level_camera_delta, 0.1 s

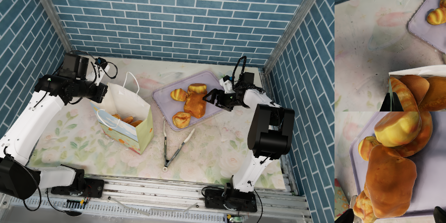R 225 786 553, -60 70 39, 78 63 9, 91. L -230 635 491, 28 79 55, 89 0 -45, 4. Camera 884, 2 85 53, 100 -2 0

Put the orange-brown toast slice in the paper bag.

R496497499497500504501 L500500500500500500496
